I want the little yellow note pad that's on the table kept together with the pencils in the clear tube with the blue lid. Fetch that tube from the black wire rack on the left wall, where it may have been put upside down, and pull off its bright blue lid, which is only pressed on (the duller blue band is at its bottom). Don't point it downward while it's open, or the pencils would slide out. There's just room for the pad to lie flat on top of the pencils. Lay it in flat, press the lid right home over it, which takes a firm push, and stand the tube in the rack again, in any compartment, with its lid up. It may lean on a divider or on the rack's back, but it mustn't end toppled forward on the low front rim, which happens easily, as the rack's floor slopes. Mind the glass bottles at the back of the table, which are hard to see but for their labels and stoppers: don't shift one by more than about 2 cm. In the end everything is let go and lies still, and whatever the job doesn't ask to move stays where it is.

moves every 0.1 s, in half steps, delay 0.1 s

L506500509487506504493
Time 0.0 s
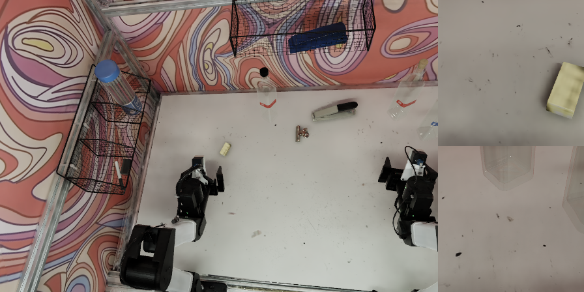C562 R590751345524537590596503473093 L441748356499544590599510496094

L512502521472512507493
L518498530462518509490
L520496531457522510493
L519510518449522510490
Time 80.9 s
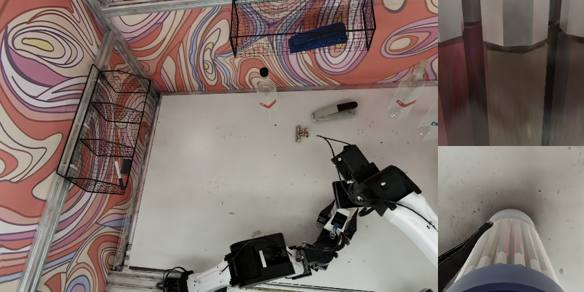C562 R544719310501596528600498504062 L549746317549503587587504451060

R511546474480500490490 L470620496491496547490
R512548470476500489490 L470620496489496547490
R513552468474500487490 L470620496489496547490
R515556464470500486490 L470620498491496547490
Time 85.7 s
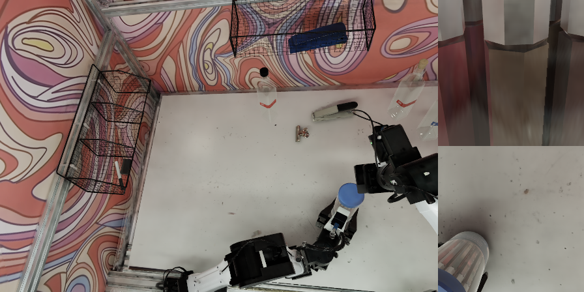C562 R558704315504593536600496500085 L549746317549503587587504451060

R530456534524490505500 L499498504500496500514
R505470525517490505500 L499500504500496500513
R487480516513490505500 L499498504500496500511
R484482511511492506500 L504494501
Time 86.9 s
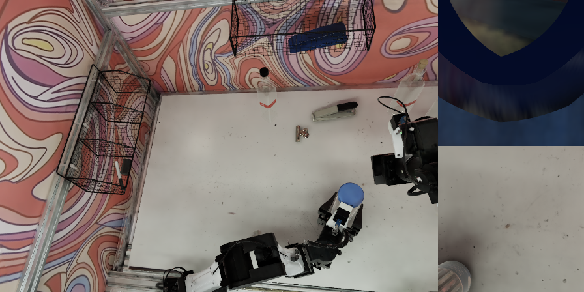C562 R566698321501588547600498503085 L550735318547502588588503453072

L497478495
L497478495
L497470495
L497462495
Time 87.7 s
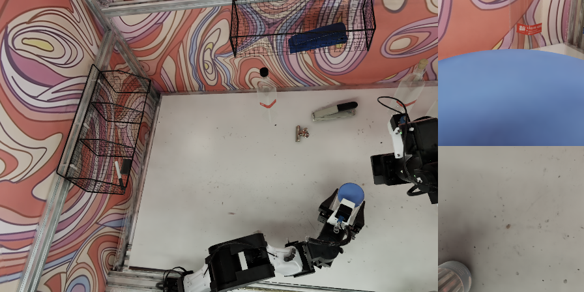C562 R566698321501588547600498503085 L550730318547504588588505453072

L499474496
L499476496
L499478496
L499476496
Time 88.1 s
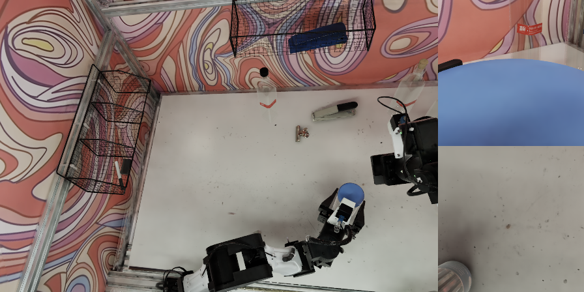C562 R566698321501588547600498503085 L550729318547504588588506453072

L499476496
L499476496
L499478496
L500490498
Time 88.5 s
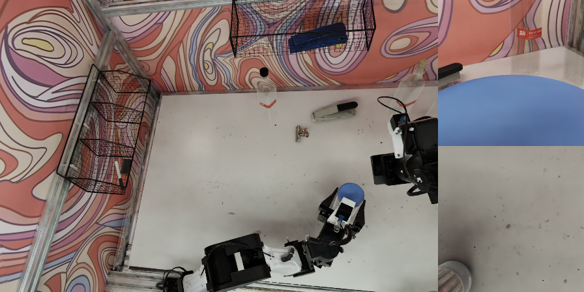C562 R566698321501588547600498503085 L549727318547503588588505453072

L500500498
L500506500
L500506498
L500506498
L500506498
L500506500
L500506500
L500506500
L500504500
L500506500
L500504500
L500504500
L498504500
L498504500
hold
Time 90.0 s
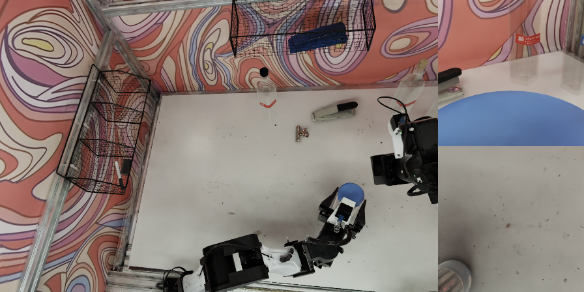C562 R566698320501588547600498503085 L549726317547503588588505453072

hold
hold
L500500500500500500473
L500500500500500500473
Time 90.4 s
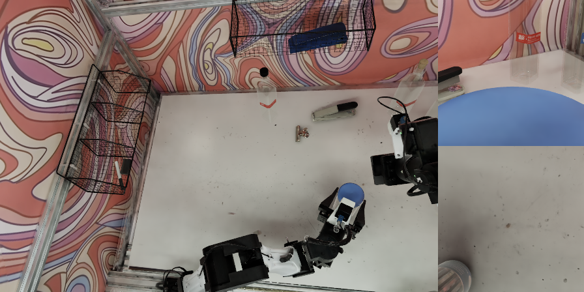C562 R566698320501588547600498503085 L549726317547503588588505453067

L500500500500500500485
L500500500500500500486
L500500502500500500486
L500500502500500500486
L500472502
L498442502
L478414510500492500490
L458386518501486496490
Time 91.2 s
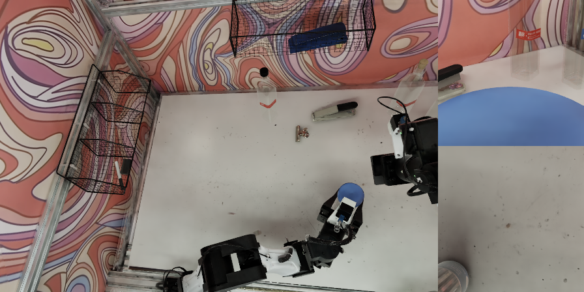C562 R566698320501588547600498503085 L549725317547506588588508452060

L428364533504476489490
L404358540505466487490
L386368551504460489490
L379378555504456491490
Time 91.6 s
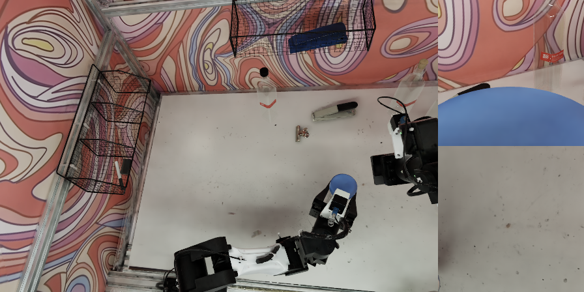C562 R566698320501588547600498503085 L541709320540505592591508460060

L375384553504456493490
L374388550504456493490
L371390546502456492490
L371390546504456493490
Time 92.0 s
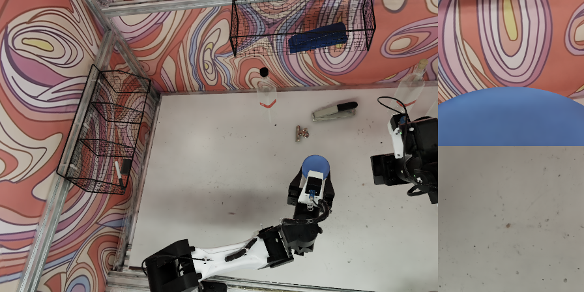C562 R566698320501588547600498503085 L523695328521505598597508479060

L369388543504456491490
L367384543504456489490
L378390537506460489490
L390400529506466489490
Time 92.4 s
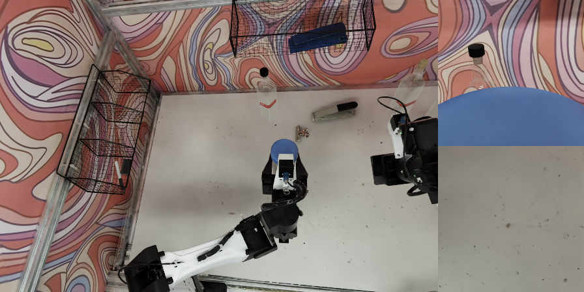C562 R566698320501588547600498503085 L504684336500505600600510499060

L401412525506470489490
L429430517506478491490
L427428516506478489490
L424422515507476487490
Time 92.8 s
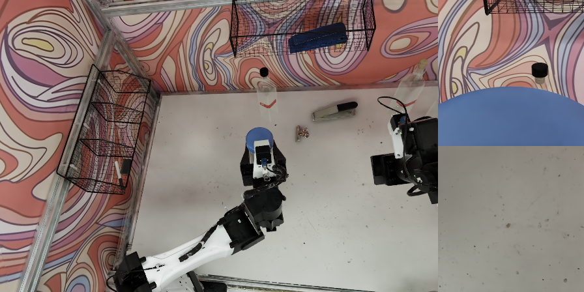C562 R566698320501588547600498503085 L492677340487505599599510512060

L409412519509474487490
L422416513509478484490
L420416511511478484490
L420418513511476486490
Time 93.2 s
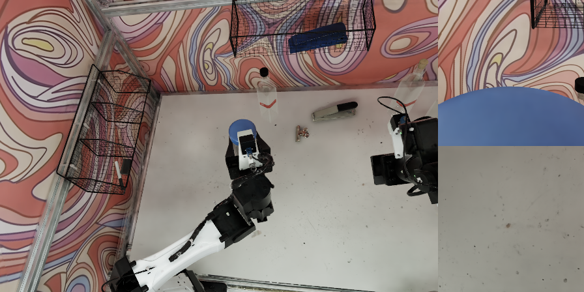C562 R566698320501588547600498503085 L481671344476505597597512523060

L409416517511474488490
L425422509511478488490
L421420507511478488490
L419418506511478488490
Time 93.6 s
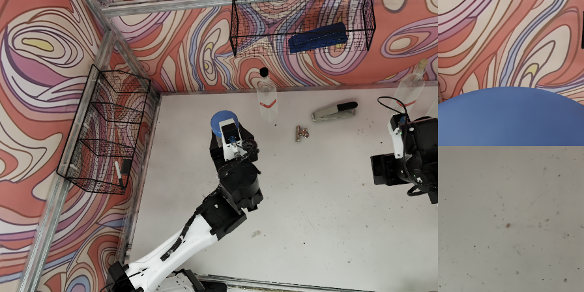C562 R566698320501588547600498503085 L471666348466505594594511533060

L405414514511474488490
L423424507511480488490
L428424504513480488490
L425426506510480490490
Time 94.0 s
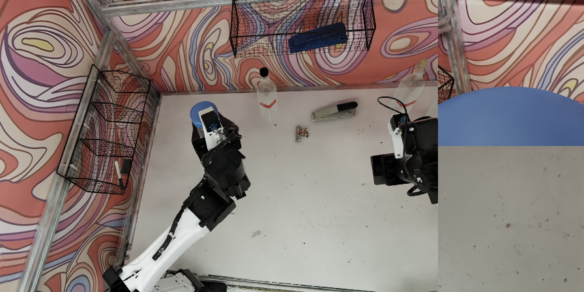C562 R566698320501588547600498503085 L460660352456505590589511543060

L412420511512476490490
L429430508512482490490
L436438512510482492490
L436442516507482493490
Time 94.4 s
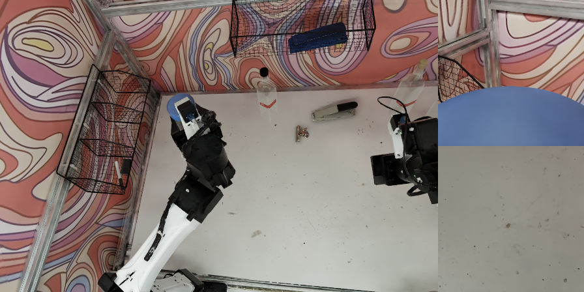C562 R566698320501588547600498503085 L448652354446504584584509554060

L422434521507478493490
L436442514509484494490
L440442513509486494490
L438444514509484494490
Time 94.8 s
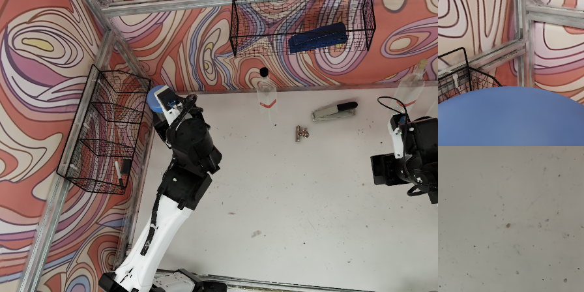C562 R566698320501588547600498503085 L437647357437504577577510563060

L424436522509480494490
L440446513511486494490
L441450511511486494490
L436454514511486496490
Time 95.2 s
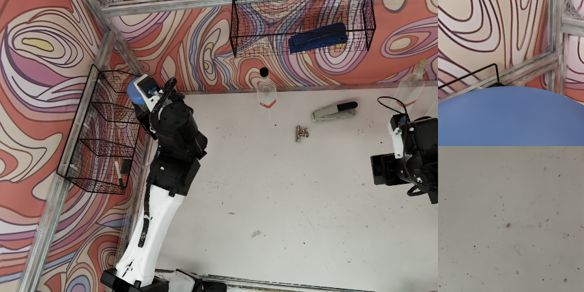C562 R566698320501588547600498503085 L427642360429504570570510570060

L425446518511482496490
L413452515513480498490
L414456513512482500490
L422462511512486502490
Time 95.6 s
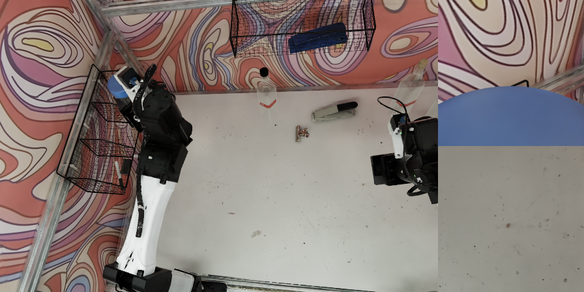C562 R566698320501588547600498503085 L414639363422504562562510578060

L420462513514486503490
L420462511518486504490
L425458509520488504490
L421458509522486504490
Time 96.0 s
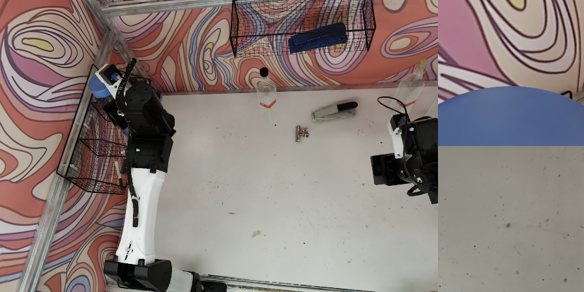C562 R566698320501588547600498503085 L401640366416504554554515583060

L420458511523486507490
L431458509523488507490
L446476506523492507490
L459496502524496505490
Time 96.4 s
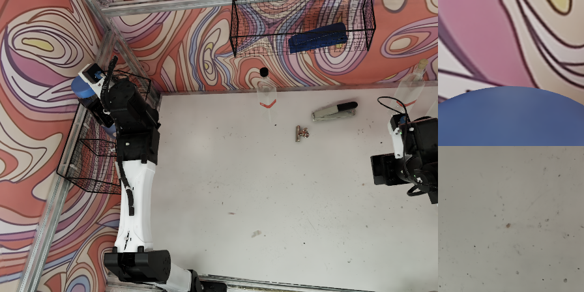C562 R566698320501588547600498503085 L388642368411501546545516588060

L473524501522500504490
L481536494522502502490
L491504486526502503490
L494476476532502502490
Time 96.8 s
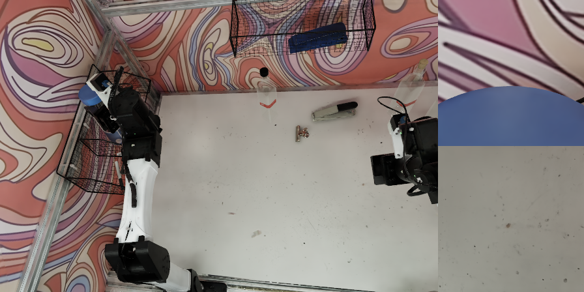C562 R566698320501588547600498503085 L384657371410503544544521587060

L493454472538500503490
L493466472534500503490
L492468478530500502490
L491476484524500501490
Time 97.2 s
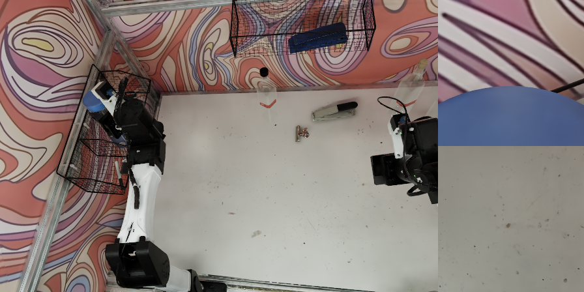C562 R566698320501588547600498503085 L384660369411500545544516588060

L490484488520500502490
L492490488516500501490
L492488490514500501490
L491494492510500500490
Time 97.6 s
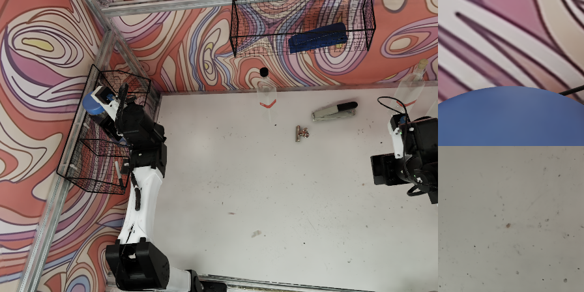C562 R566698320501588547600498503085 L384660368411497545544511589060

L493500495508500500490
L493506495508500500490
L493512496
L492510498
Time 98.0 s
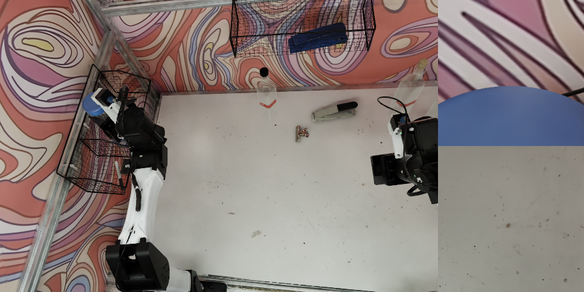C562 R566698320501588547600498503085 L384660367411495545544509589060

L492510500
L491510502
L491510502
L491510502
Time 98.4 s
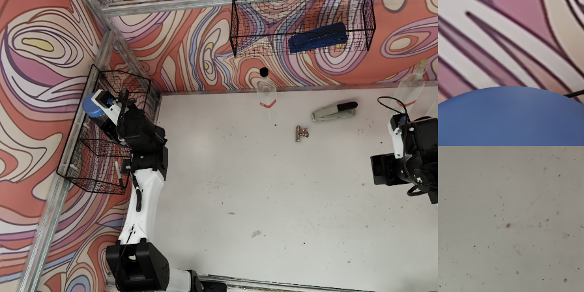C562 R566698320501588547600498503085 L384660367411494544544507589060

L491510502
L491508502
L493508503
L495508503
L496510501
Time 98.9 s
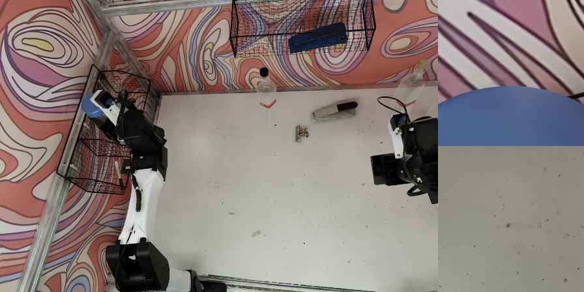C562 R566698320501588547600498503085 L383660367411494545544507589060

L496508501
L498510502
L498508502
L498508502
L498508502
L498508502
L500508502496500499531
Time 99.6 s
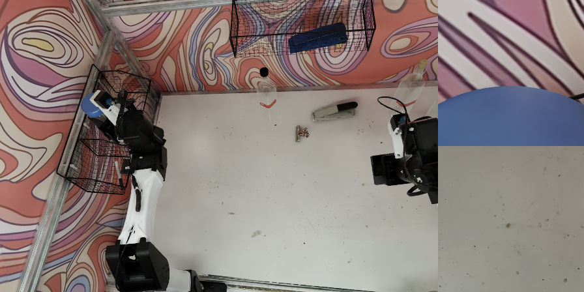C562 R566698320501588547600498503085 L383660367411494545544506589060

L500508502496500499531
L502504502498500500522
L508488502
L508482500506502501500
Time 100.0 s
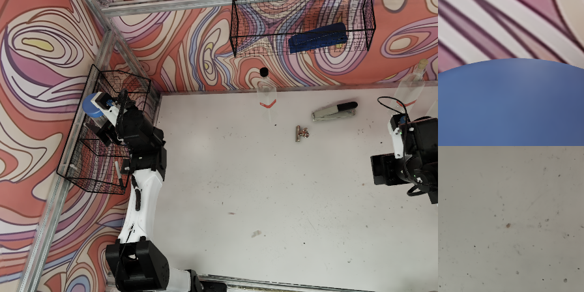C562 R566698320501588547600498503085 L382663367410497544543510589090

L508480500506502501500
L527480487506502501500
L546480474506502501500
L569476459506502499500
L575472441507502497500
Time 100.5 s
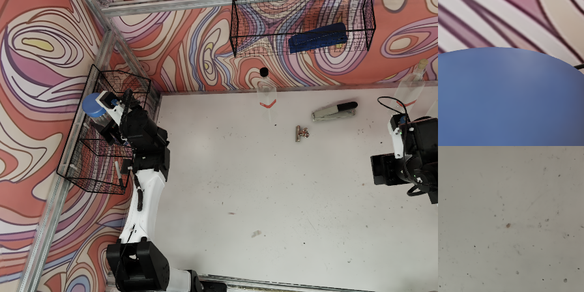C562 R566698320501588547600498503085 L387664368412497547546510588090

L547468446506498499500
L544470443505498497500
L545482448499498494500
L553488449495500493500
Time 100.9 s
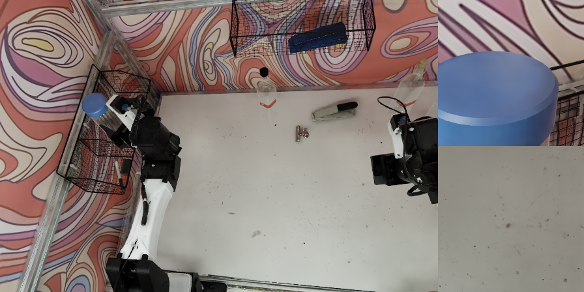C562 R566698320501588547600498503085 L397659362413496549549506587090

L539490459497500495500
L526490460497498495500
L522490464499498496500
L525490464499500496500
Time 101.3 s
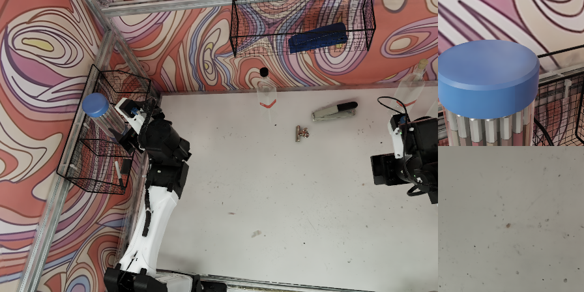C562 R566698320501588547600498503085 L404658358415499552552506585090

L524484464
L517484467501498494500
L513484468
L512484472
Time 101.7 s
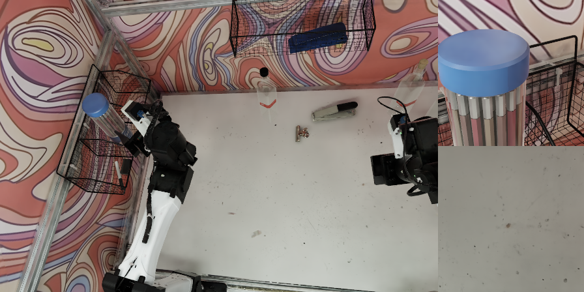C562 R566698320501588547600498503085 L409659356416501554554507584090

L510478469505498497500
L510474469505498497500
L506472471507498495500
L501474474507498497500
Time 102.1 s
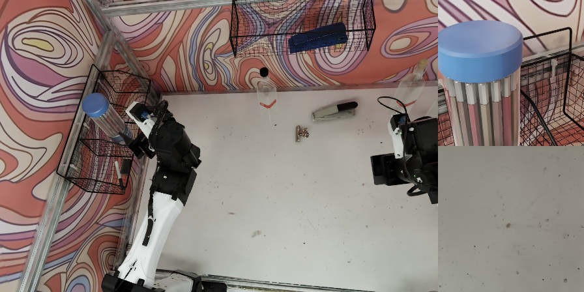C562 R566698320501588547600498503085 L412659355416503555555508583090

L496478477507496497500
L496478479505496497500
L496480479505496497500
L496480481
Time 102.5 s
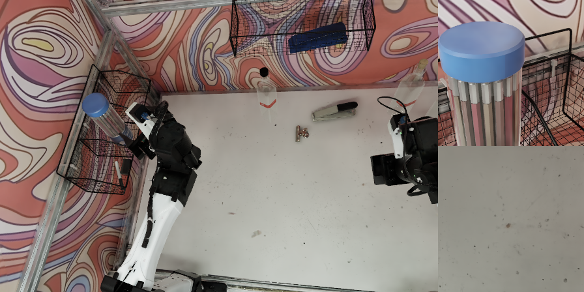C562 R566698320501588547600498503085 L412658354416503555555507583090

L495482483
L496486487
L499494494
hold
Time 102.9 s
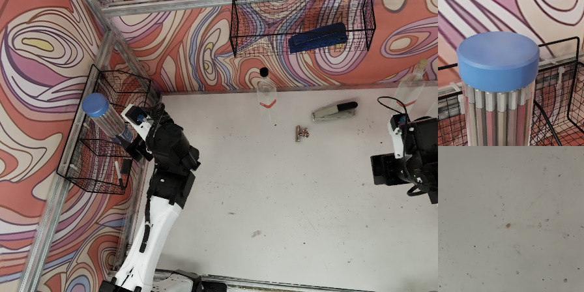C562 R566698320501588547600498503085 L412656351416503553553504584090

L502502502
hold
hold
hold
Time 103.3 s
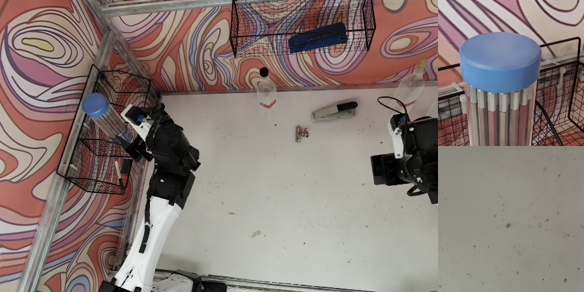C562 R566698320501588547600498503085 L412656351415503553553505584090

hold
hold
hold
hold
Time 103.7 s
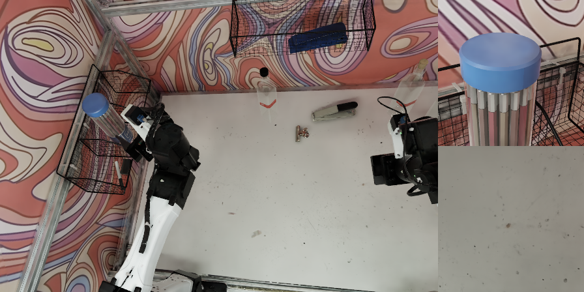C562 R566698320501588547600498503085 L412656351415503553553505584090

hold
hold
hold
hold
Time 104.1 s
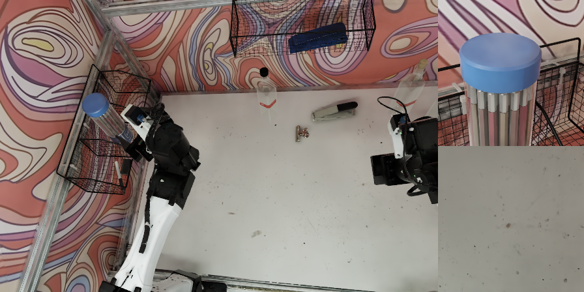C562 R566698320501588547600498503085 L412655351415503553553504584090

hold
hold
hold
hold
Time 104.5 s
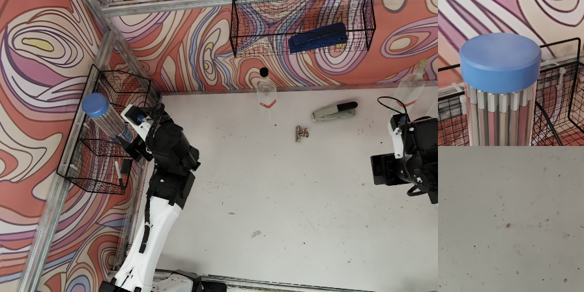C562 R566698320501588547600498503085 L412655351415503553553504584090

done
